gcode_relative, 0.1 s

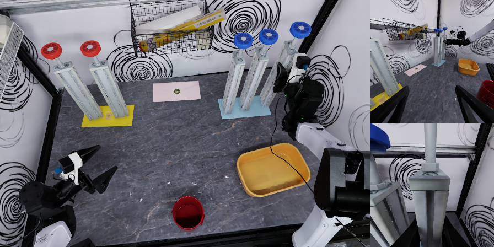R 583 -339 269, 100 5 4, 5 -100 0, 30. L 265 249 227, 67 -74 3, -74 -67 -1, 89. Camera 15 4 865, 50 1 -87, -1 -100 -1

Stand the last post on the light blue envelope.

T1 G91 G1 X0.3 Y0.2 Z-5.2 A-0.1 B0.6 C0.1 S11.4
T2 G91 G1 X0.0 Y0.0 Z0.0 A0.0 B0.0 C0.0 S88.9
